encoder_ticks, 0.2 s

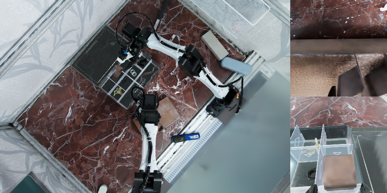R joints 9 152 132 -53 -65 -70, 515 -72 77, -2 92 -40, 100 1 -2, 49. L joints -49 112 87 -67 0 -34, 232 33 75, -3 3 -100, -26 -96 -2, 3. Camera 265 17 1157, 5 -5 -100, -74 -67 0
2151,3776,3545,1445,1304,1248,49,1492,3318,3043,1283,2048,1661,3

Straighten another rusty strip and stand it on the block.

2156,3776,3561,1441,1318,1258,48,1493,3314,3027,1302,2053,1658,0
